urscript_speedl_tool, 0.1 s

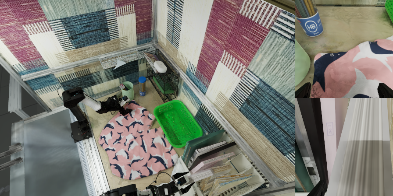R 240 987 171, 91 2 42, 42 1 -91, 56. L -158 1088 734, 76 49 42, 48 1 -88, 94. Camera 1152, 0 80 60, 100 0 0

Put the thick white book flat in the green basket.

speedl(in_tool([-0.008, 0.003, -0.001, 0.00, 0.00, 0.00]), a=5) # right
rq_move(123) # right
speedl(in_tool([0.000, 0.000, 0.000, 0.00, 0.00, 0.00]), a=5) # left
rq_move(0) # left
